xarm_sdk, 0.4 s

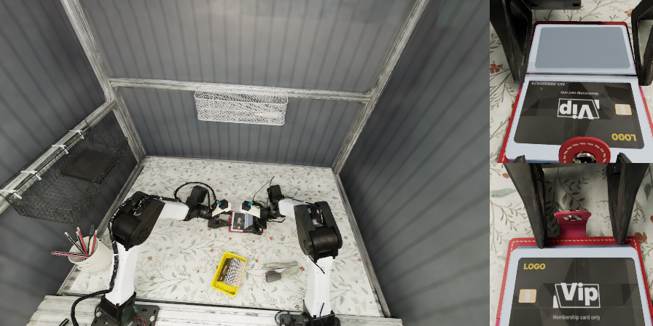R 369 -78 19, 0 78 -62, 100 0 0, 94. L 375 3 17, 5 -88 -47, -100 -5 -1, 55. Camera -78 -69 843, 70 1 -71, 5 -100 3
right.set_servo_cartesian([368.9, -78.2, 18.6, -179.7, -51.4, 89.7])
right.set_gripper_position(835)
left.set_servo_cartesian([374.7, 2.7, 16.6, -178.2, -62.0, -88.9])
left.set_gripper_position(489)

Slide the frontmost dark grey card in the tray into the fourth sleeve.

right.set_servo_cartesian([371.5, -77.3, 19.9, -180.6, -51.1, 90.2])
right.set_gripper_position(829)
left.set_servo_cartesian([369.6, 8.7, 1.0, -181.4, -59.4, -85.3])
left.set_gripper_position(495)
